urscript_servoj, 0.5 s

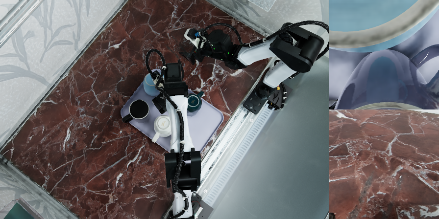R joints 5 89 22 40 -1 -6, 379 -277 66, 88 7 -47, 13 -99 9, 94. L joints -50 123 102 -60 -5 -32, 300 -33 68, 16 -5 -99, -31 -95 0, 85. Camera 167 168 1040, 12 -16 -98, -81 -58 -1
servoj([0.0814, 1.5608, 0.3772, 0.7000, -0.0110, -0.1068]) # right
rq_move(0) # right
servoj([-0.8652, 2.1509, 1.7883, -1.0546, -0.0896, -0.5609]) # left
rq_move(24) # left

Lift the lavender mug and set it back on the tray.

servoj([-0.8624, 2.1437, 1.8568, -1.1508, -0.0866, -0.5674]) # left
rq_move(0) # left
